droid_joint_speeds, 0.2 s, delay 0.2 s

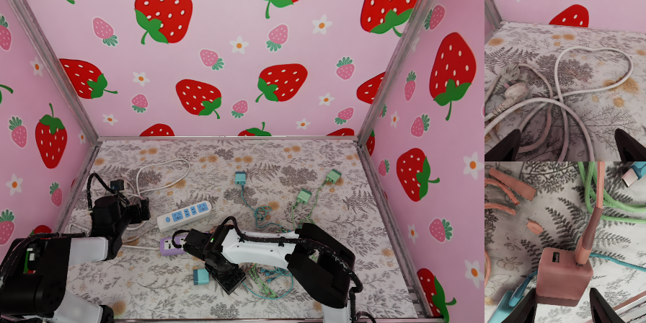R joints 64 107 71 -55 -1 111, 142 -9 33, -2 -1 -100, -73 -68 2, 54. L joints 1 89 25 35 -1 -4, 386 314 72, 88 3 -48, 6 -100 6, 95. Camera -126 -54 887, 65 0 -76, -1 -100 0

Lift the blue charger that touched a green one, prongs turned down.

[-0.20, 0.11, 0.24, -0.09, 0.12, -0.40, 0.42, 0.00, 0.00, 0.00, 0.00, 0.00, 0.00, 0.00]
